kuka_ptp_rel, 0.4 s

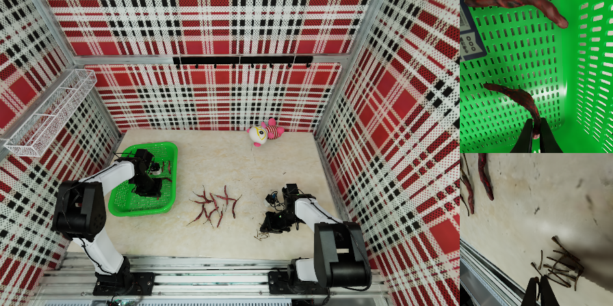R joints 2 78 34 -48 -35 -5, 180 -203 40, -4 57 -82, 8 -82 -57, 3. L joints -5 103 69 -51 10 -4, 334 249 47, 6 -18 -98, -4 -98 17, 6. Camera -127 -70 878, 64 0 -77, 0 -100 0

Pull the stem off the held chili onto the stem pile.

R: PTP_REL {A1 -0.03, A2 -0.24, A3 0.10, A4 0.06, A5 0.03, A6 -0.37}
R: GRIP(1.7)
L: PTP_REL {A1 -0.18, A2 0.27, A3 0.31, A4 -0.33, A5 -0.42, A6 -0.45}
L: GRIP(2.6)
